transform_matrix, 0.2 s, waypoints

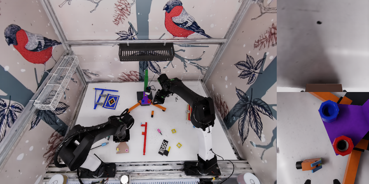R 413 -58 123, 6 43 -90, 94 -32 -9, 22. L 177 171 23, 3 0 -100, 7 -100 0, 34. Camera -126 65 876, 65 -1 -76, -2 -100 -1
right matrix: 0.328 0.943 0.064 0.413 0.842 -0.322 0.434 -0.058 0.429 -0.088 -0.899 0.123; gripper: 0.022
left matrix: 0.997 0.074 0.031 0.177 0.074 -0.997 -0.002 0.171 0.030 0.004 -1.000 0.023; gripper: 0.034

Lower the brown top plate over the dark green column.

right matrix: 0.432 0.893 0.126 0.392 0.680 -0.414 0.604 -0.037 0.592 -0.175 -0.787 0.142; gripper: 0.021
left matrix: 0.997 0.074 0.032 0.177 0.074 -0.997 -0.007 0.172 0.032 0.009 -0.999 0.035; gripper: 0.000
